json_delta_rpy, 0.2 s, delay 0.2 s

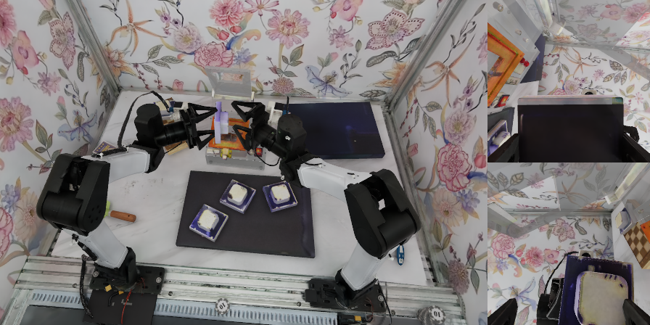R 399 27 260, 59 80 -1, 0 -1 -100, 93. L 406 98 224, 48 -88 -7, 11 -2 99, 87. Camera -149 -29 865, 55 4 -83, 7 -100 1

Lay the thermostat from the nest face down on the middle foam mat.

{"right": {"position": {"x": -0.2, "y": 0.2, "z": 0.2}, "grip": 1.00}, "left": {"rotation": {"roll": 0.1, "pitch": -0.3, "yaw": -0.2}, "grip": 0.74}}
